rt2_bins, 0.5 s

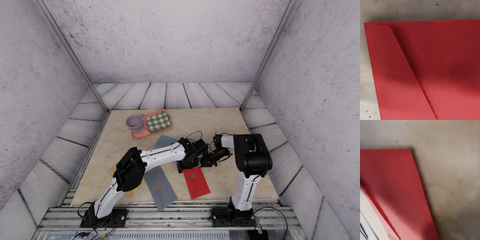R 256 -174 21, -21 70 -69, -8 -71 -70, 0. L 234 -103 41, 2 -6 -100, 28 -96 7, 73. Camera -61 -59 802, 66 0 -75, 0 -100 -1

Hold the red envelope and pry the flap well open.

0 129 126 122 128 128 128 255 129 129 120 128 127 128 41
